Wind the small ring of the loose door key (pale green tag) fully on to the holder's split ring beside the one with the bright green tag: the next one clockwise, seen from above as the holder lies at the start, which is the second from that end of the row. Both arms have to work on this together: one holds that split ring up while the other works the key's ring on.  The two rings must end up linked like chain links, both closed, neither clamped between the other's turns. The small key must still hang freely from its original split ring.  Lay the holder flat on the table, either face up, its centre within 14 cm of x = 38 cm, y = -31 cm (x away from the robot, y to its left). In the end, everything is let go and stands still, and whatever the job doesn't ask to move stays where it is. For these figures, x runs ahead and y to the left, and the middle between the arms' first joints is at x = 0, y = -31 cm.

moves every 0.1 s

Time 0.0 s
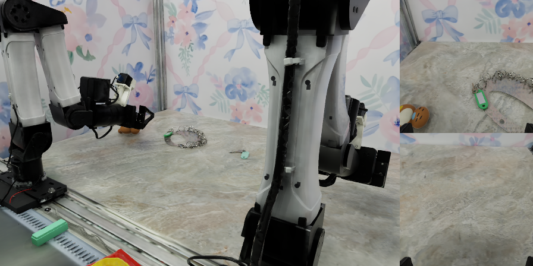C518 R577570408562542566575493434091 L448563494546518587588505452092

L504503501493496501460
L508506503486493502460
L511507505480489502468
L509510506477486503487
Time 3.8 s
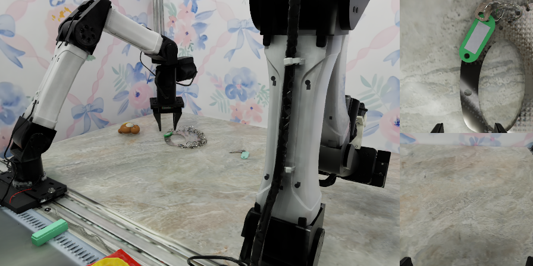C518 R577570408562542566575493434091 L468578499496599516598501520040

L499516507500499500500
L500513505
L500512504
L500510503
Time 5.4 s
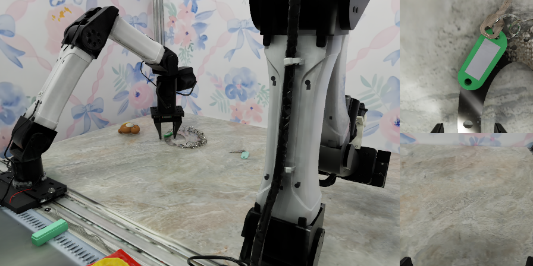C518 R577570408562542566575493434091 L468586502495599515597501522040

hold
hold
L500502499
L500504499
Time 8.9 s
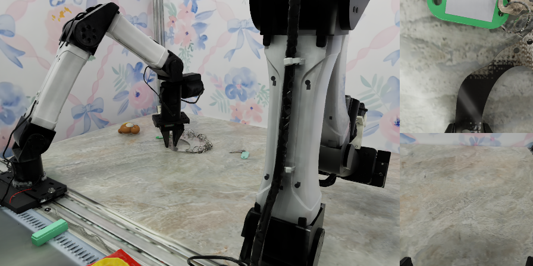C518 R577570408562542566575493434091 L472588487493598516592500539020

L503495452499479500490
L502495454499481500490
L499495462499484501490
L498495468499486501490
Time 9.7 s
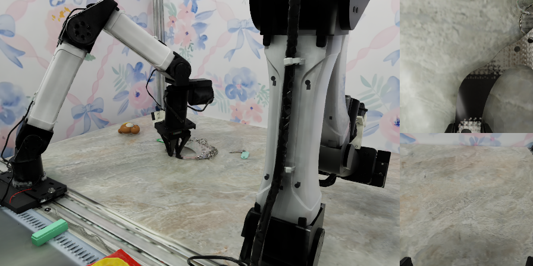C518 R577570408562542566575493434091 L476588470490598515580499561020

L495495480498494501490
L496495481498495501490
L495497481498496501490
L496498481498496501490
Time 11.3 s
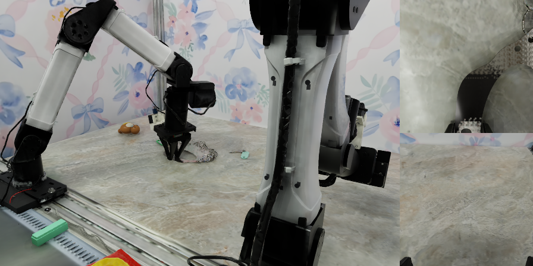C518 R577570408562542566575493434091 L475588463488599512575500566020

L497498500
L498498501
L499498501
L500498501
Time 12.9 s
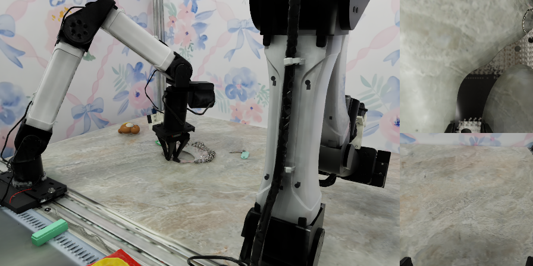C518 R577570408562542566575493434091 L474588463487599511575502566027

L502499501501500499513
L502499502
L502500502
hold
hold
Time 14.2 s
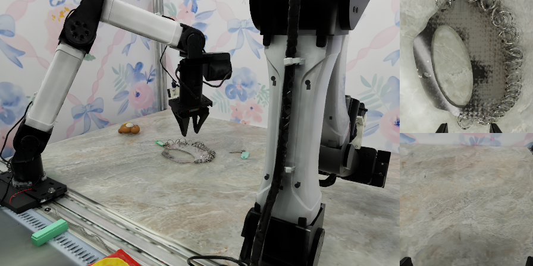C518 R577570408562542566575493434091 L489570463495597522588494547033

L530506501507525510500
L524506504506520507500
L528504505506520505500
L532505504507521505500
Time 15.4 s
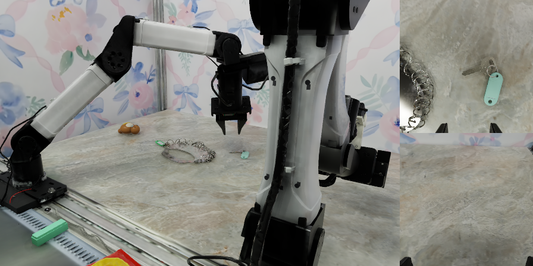C518 R577570408562542566575493434091 L518570464508592539600495493033

L517517502505512505500
L516517503505510504500
L517517503505510503500
L515518502505509504500
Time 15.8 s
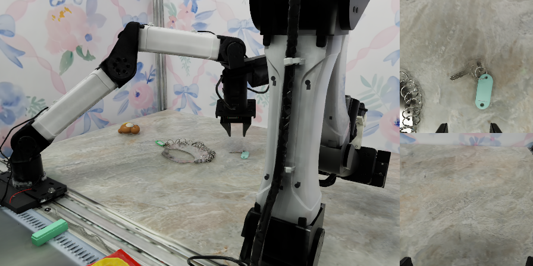C518 R577570408562542566575493434091 L521571464509590542599497484033

L514518502504508503500
L515516502504507503500
L513517502504507503500
L513516502504507503500
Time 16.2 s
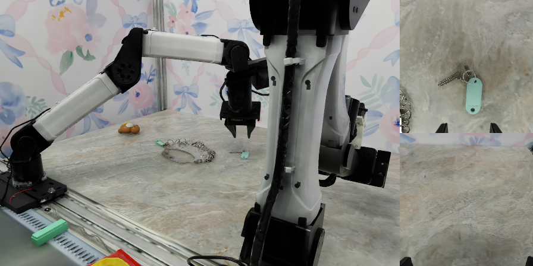C518 R577570408562542566575493434091 L524573465511589543598498478033

L509517501503505503500
L508515501502504502500
L506514501502502502500
L505513501502502502500
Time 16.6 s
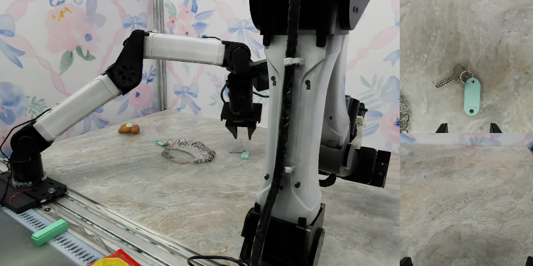C518 R577570408562542566575493434091 L525573465512589544597499475033

L505513501
L504514501
L504513500
L503508500
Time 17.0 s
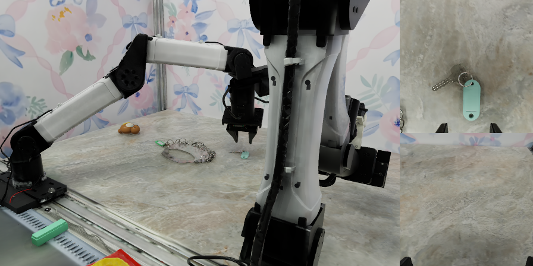C518 R577570408562542566575493434091 L526577465510589544597502474033

L503501501
L502497501
L501497501
hold
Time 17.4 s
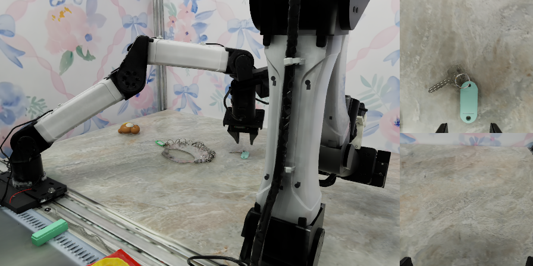C518 R577570408562542566575493434091 L527577465511589545596502474033

hold
hold
hold
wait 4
L499498500
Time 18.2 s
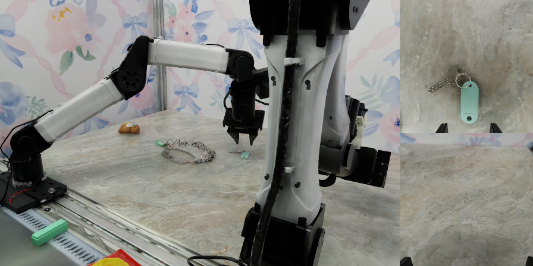C518 R577570408562542566575493434091 L526578465510589545596502474033

L500497500
L500496500
L500496501
L500496501
L500496500
L501496500
L501503502
L502508503500501499500
L502512503
L503509502
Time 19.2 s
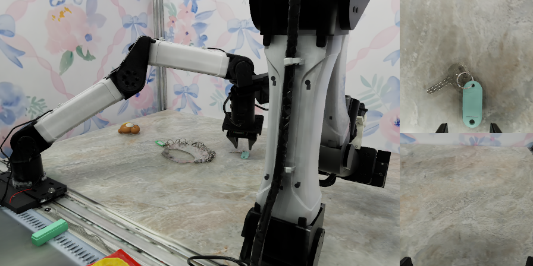C518 R577570408562542566575493434091 L526581465509589544596504473033

L505504503500502497500
L506502504500502497500
L505504504
L505504505
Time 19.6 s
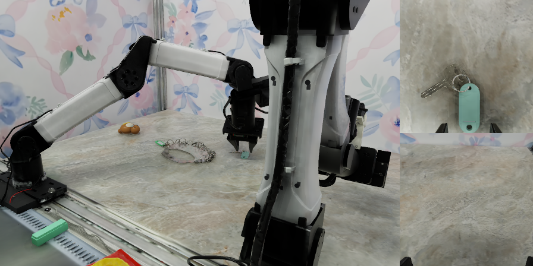C518 R577570408562542566575493434091 L527583465511589545596502472033

L504507505
L502508504499501499500
L502507503
L501506502
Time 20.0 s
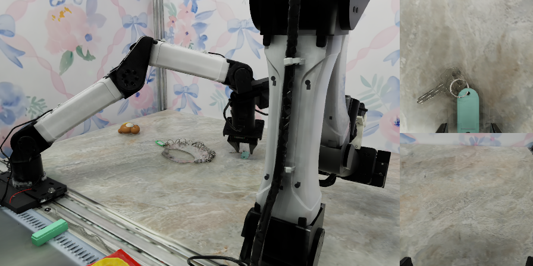C518 R577570408562542566575493434091 L527584466512589545596502471033

L502503502
L501502502
L501502501
L500502501
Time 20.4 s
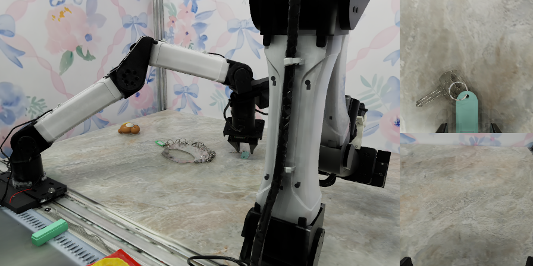C518 R577570408562542566575493434091 L527584466512588545596501471033

L500502500
L500502499
hold
hold
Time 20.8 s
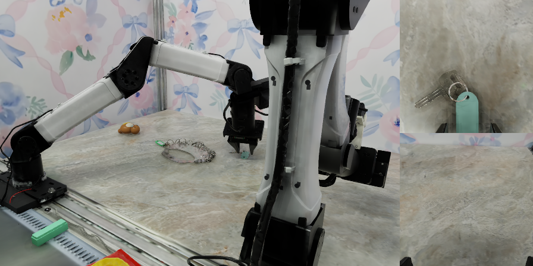C518 R577570408562542566575493434091 L527585466512589544596501471033

hold
L500503500
L500506500
L500508500
L501508500
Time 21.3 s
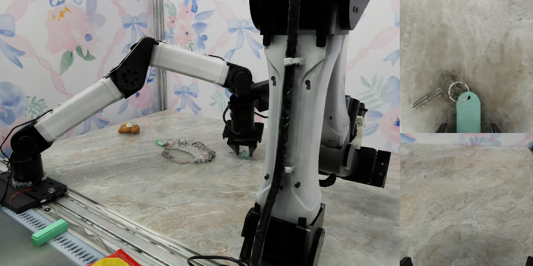C518 R577570408562542566575493434091 L527587466512589544596501471033

L502508500
L501509500
L501508500
L500506500
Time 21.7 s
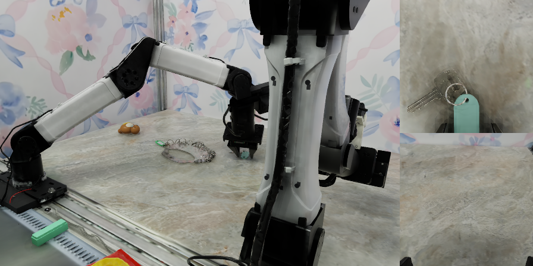C518 R577570408562542566575493434091 L528588466513589544596500471033

L500505500
L499505500
L499505500
L499505500
L499505500
L499505500
L500500500
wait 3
L500500500500500500466
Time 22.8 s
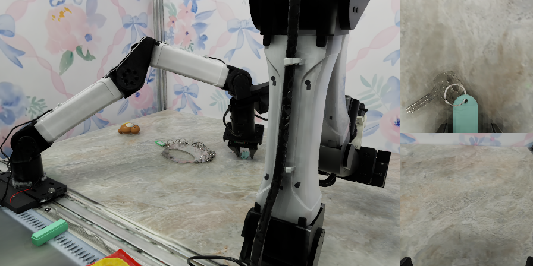C518 R577570408562542566575493434091 L528588466513589544596500471026

L501500500500500500466
L501500500500500499481
L500500500500500500481
L500500500500500500481
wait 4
R494479497499501500460 L495479492503500500490
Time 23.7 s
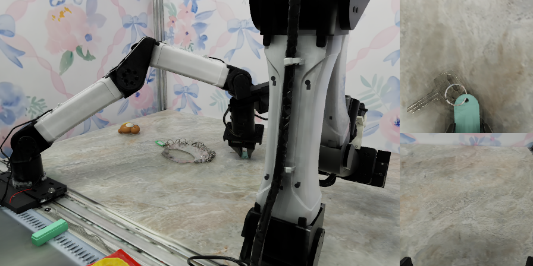C518 R577570407562542566575493434082 L528588466513589544596500471019

R487459493498503499460 L490459484505500499490
R480452498500501500460 L487445484506500498490
R476459507503498501460 L486433485507499495490
R474482509500496505470 L487431490507499493490
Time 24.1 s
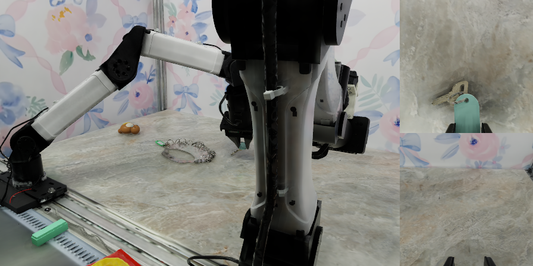C518 R571555409561537570577494436018 L525576461515588546595500469019

R481501503497498506490 L488452497506498495490
R481497508500495506500 L486459499504498495490
R480490514505493505500 L483462499503498495490
R474485522508490505500 L481455497502498494490
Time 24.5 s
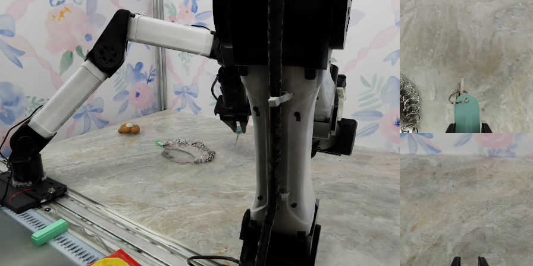C518 R565557410555542572580497441013 L522566460518586547595497469019

R479484519508491504500 L488457498502498493490
R479481520510490504500 L488453496501499491490
R478478521511489505500 L483456493499500491490
R472476524513487505500 L479455491498500491490
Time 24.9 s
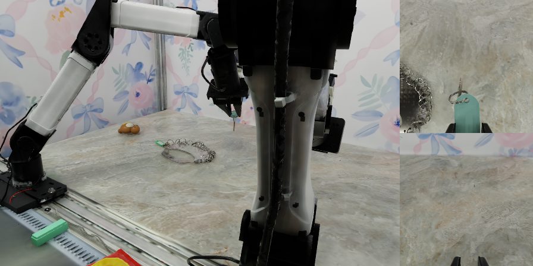C518 R558556414546542578586503448013 L518554459523585548595491469019

R478476521512489504500 L485462492498500491490
R478474520512489504500 L485462489496501490490
R477473520513488504500 L481466486493502491490
R471471522514486505500 L477464482491503490490
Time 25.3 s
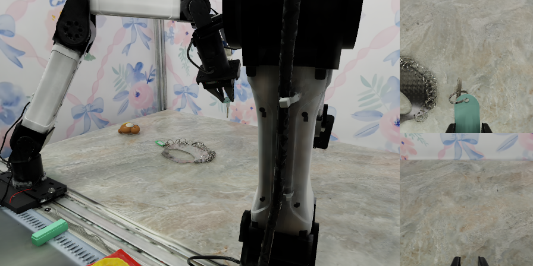C518 R552554418535539585590511458013 L513544456530585544593483468019

R478474519512489504500 L484468486493503490490
R476473518512488504500 L481468483491504490490
R473471518513487504500 L479471480488505490490
R470470519514485505500 L476474478486505490490
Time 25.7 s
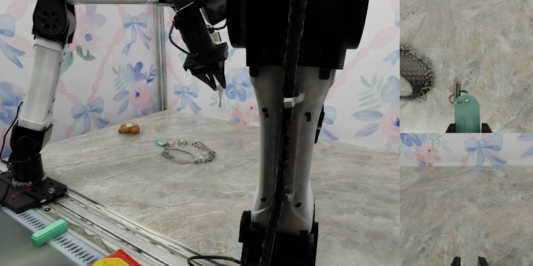C518 R546551422526534590593517467013 L508536452538585537591474467019

R466467519515483505500 L474472474484507489490
R462465518516481506500 L472471471482509488490
R468469515513484505500 L479479475485508490490
R465467514514482505500 L480481472483509490490
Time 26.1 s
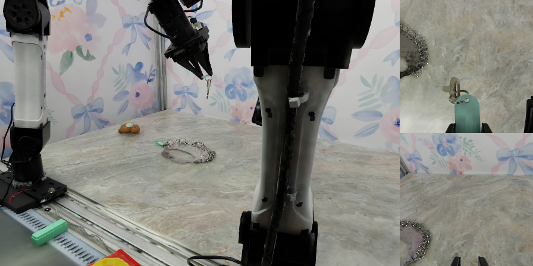C518 R536545425508525597596526485013 L499527445549585519584459466019

R462465512515480505500 L480484468481511490490
R468469511513483504500 L485489474484509492490
R465467508514482504500 L484484472483510491490
R462464506515480504500 L483482468481511490490
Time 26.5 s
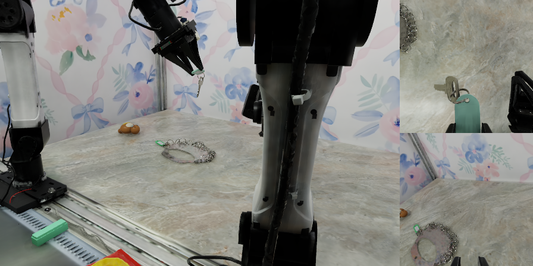C518 R527540427492516598595531503013 L493523438555583502579448468019

R456460503516477504500 L479482464478513489490
R454459500517475504500 L477479461477514488490
R453458496517474503500 L478477460476515487490
R453459493517474502500 L479477460476516487490
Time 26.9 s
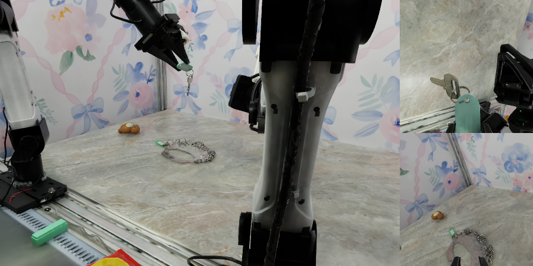C518 R515532427470503595590533527013 L485519429561576479571435473019

R453459489517474501500 L479476461475516487490
R454460486517474501500 L480475462475517487490
R456462482517474500500 L479472463476517486490
R457464478517474499500 L478471464476517485490
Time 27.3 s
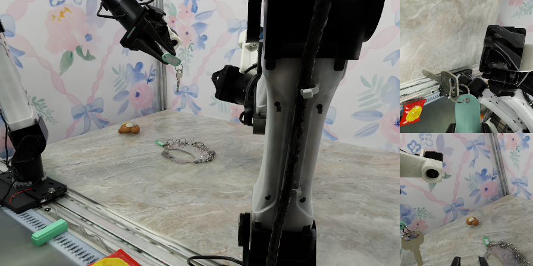C518 R503524423449490585580529552013 L479514420563563455563424482019

R459466475517474498500 L476469466475517485490
R460468472517474497500 L476467468475517484490
R472476479513481497500 L483473475482514486490
R475479478512482497500 L484474478483513487490
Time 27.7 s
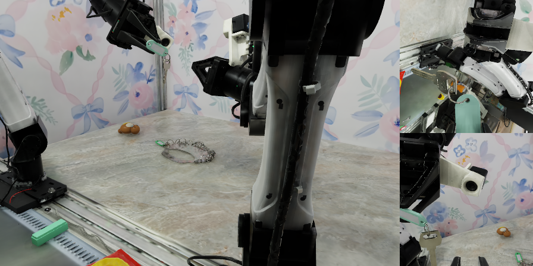C518 R493518416431481570567520571013 L473508413563546437554416492019

R478482479511484496500 L484475481485512487490
R477484479510484496500 L483476483485511487490
R482487485508488497500 L486480486489510489490
R485489487507489498500 L491484489492508490490
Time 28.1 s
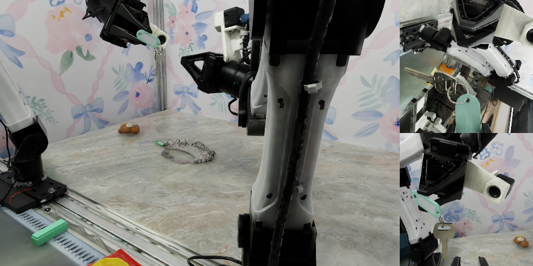C518 R488515411423478560558512580013 L470504410561535429549413499019

R488491488506491498500 L494488492495506492490
R489492489505491498500 L495491493497504494490
R489492489505492498500 L496493495498504494490
R490493490505493498500 L496494495498503495490
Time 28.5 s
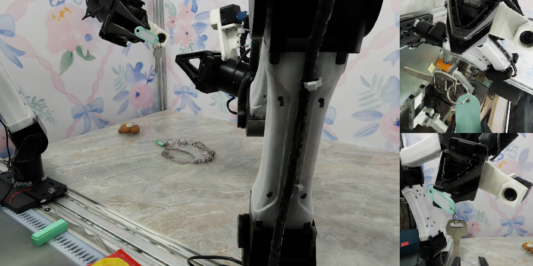C518 R486514407418477552552506585013 L469502409560531426546411500019

R490494491504493498500 L497494496498503495490
R491494492504493498500 L498496497499502497490
R492495494503494499500 L499497499
R494496496502496499500
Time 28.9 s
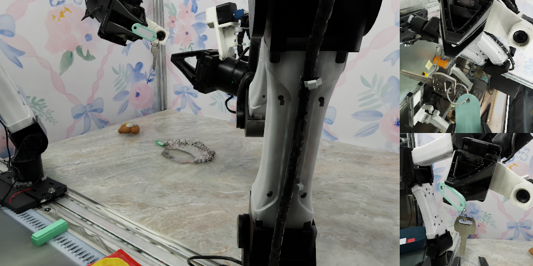C518 R484513405415477547548502588013 L468501408559528424543410501019

R495496498
R497496499
R497496500
R497496500
R498495500
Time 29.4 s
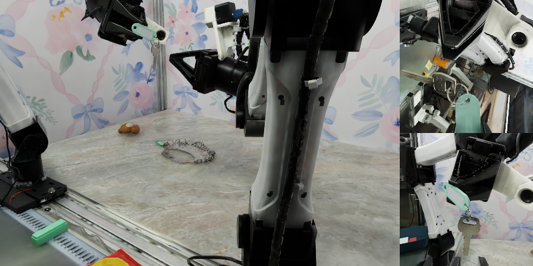C518 R483513405414477546547501589013 L468501408559527424542409500019

R498496500
R499497500
hold
hold
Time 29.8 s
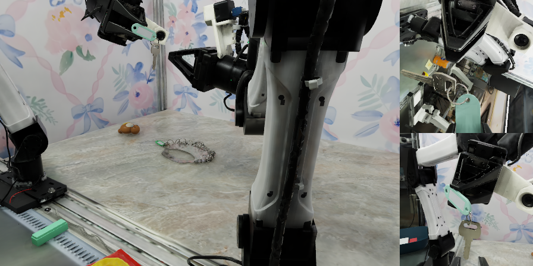C518 R483512405414477545546501589013 L468501408559528424543410500019

hold
hold
hold
hold
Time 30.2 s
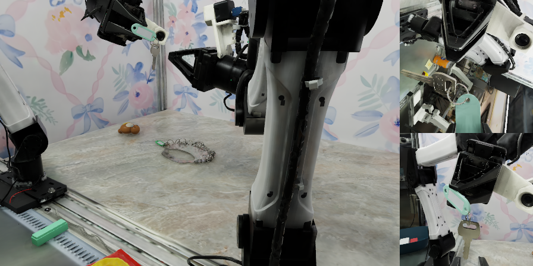C518 R483512405414477545546501589013 L468501408559528424543410501019

hold
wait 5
R496497503500498500500
R493494505500496500500
R490492507499494500500
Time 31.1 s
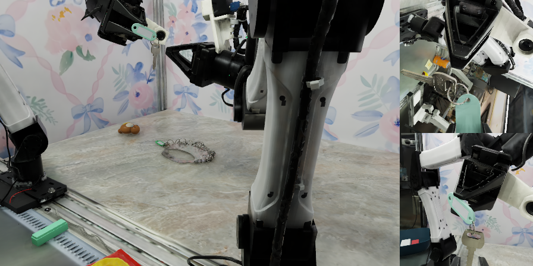C518 R481509405413476542544499590013 L468501408559528424543410501019

R490495509498494500500
R489498510496494500500
R489499510496494500500
R493502509496496500500
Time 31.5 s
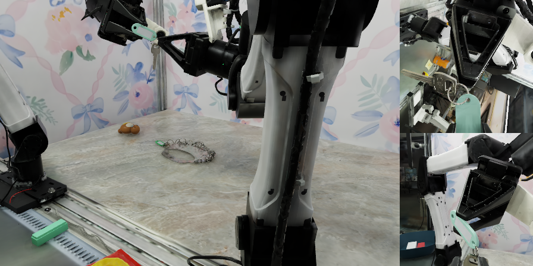C518 R478505406410475536538498593013 L468501408559528424543410500019

R497506507496498500500
R500509505496499500500
R500509505496499500500
R500508505496500500500
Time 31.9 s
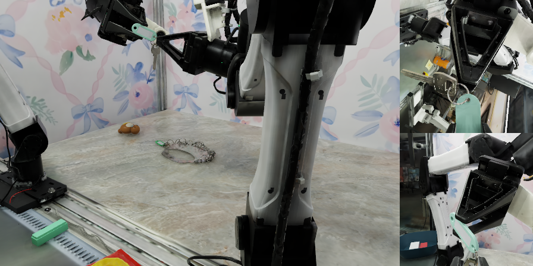C518 R477505407409476535536500593013 L468501408559528424543410500019

R500507505
R500505503
R500505503
R500503502
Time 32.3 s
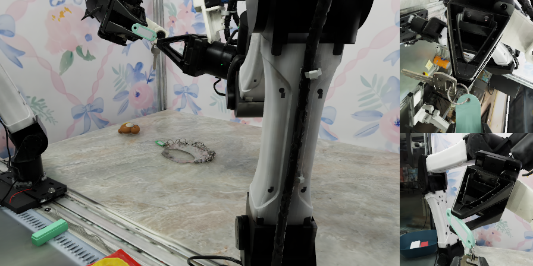C518 R477507408409477535536502593013 L468501408559528424543410500019

R500502501
hold
hold
hold
R498499502
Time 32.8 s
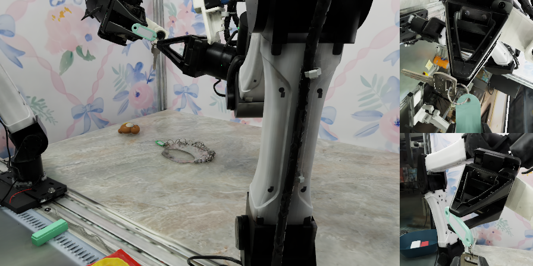C518 R477507408409477536536502593013 L468501408559528424543410500019

R496498503
R495498504
R498497505
R501495505
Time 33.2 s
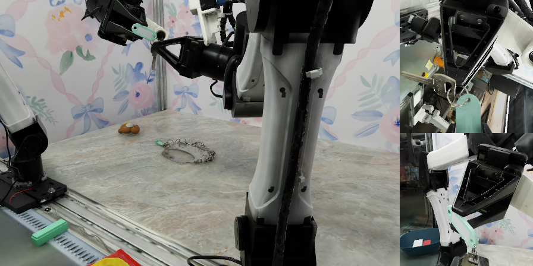C518 R475508408409478534535503594013 L468501408559528424543410500019

R502495505
R502495504
R502496504
R502496504
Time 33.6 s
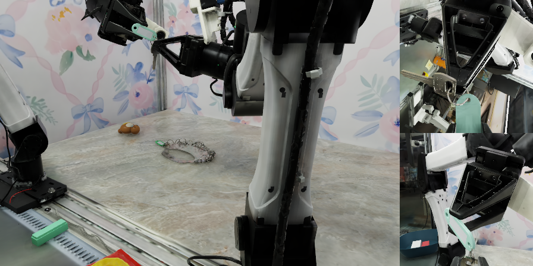C518 R475507408409478535536502593013 L468501408559528424543410500019

R501498503
R501499501
hold
hold
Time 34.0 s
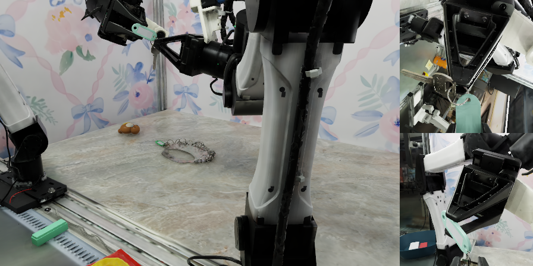C518 R476506409410477536536502593013 L468501408559528424543410500019

hold
R500500499501500500487
R500500500500500500487
hold
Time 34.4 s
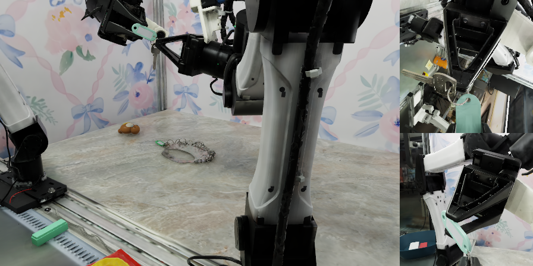C518 R476506409410477536536502593002 L468501408559528424543410500019

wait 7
R500500499498500493499
R500500499495500487499
R500499498492499481499
R499500497491498478499
